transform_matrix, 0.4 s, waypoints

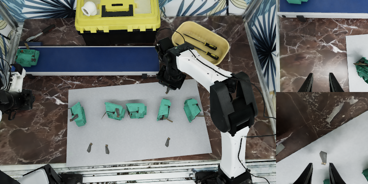R 376 -128 37, 1 1 -100, -47 -88 -1, 30. L 286 395 140, 41 0 -91, 0 -100 0, 31. Camera -4 6 871, 39 -1 -92, -2 -100 0
right matrix: 0.883 -0.469 0.006 0.376 -0.469 -0.883 0.008 -0.128 0.002 -0.010 -1.000 0.037; gripper: 0.030
left matrix: 0.911 0.003 0.412 0.286 0.003 -1.000 0.000 0.395 0.412 0.001 -0.911 0.140; gripper: 0.031

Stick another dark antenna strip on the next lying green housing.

right matrix: 0.883 -0.470 -0.004 0.375 -0.470 -0.883 -0.011 -0.130 0.002 0.012 -1.000 0.035; gripper: 0.029
left matrix: 0.907 -0.002 0.422 0.288 0.004 -1.000 -0.013 0.393 0.422 0.013 -0.906 0.143
